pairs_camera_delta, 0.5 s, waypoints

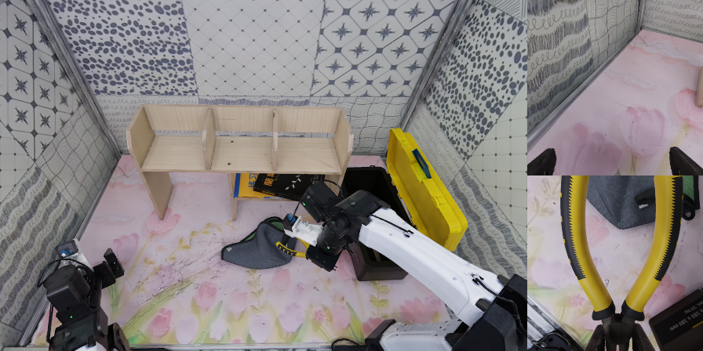R 138 205 690, -10 58 81, 55 -65 53, 19. L -449 223 714, -45 -34 83, 87 -35 33, 88. Camera 799, 1 -68 -73

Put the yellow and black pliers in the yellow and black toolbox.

R: position x=+95 y=-58 z=-12 rotation rx=+3.1 ry=+23.0 rz=+22.0 grip=-19 | L: position x=+0 y=+0 z=+0 rotation rx=-0.1 ry=+0.0 rz=+0.0
